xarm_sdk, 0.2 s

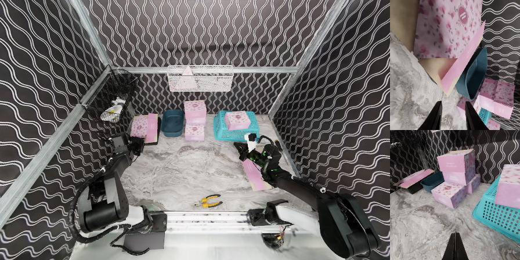R 329 -177 176, 78 60 -20, 57 -80 -18, 0. L 407 365 133, 80 -16 -58, 53 -28 80, 31. Camera -60 72 799, 63 -3 -78, -5 -100 0
right.set_servo_cartesian([328.8, -177.2, 176.0, -138.5, -74.7, -5.2])
right.set_gripper_position(0)
left.set_servo_cartesian([407.1, 364.5, 133.0, 125.7, -7.9, 72.9])
left.set_gripper_position(281)

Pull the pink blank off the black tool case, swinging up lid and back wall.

right.set_servo_cartesian([328.6, -177.1, 175.9, -138.5, -74.6, -5.1])
left.set_servo_cartesian([408.0, 364.3, 119.8, 127.6, -8.0, 72.6])
left.set_gripper_position(272)
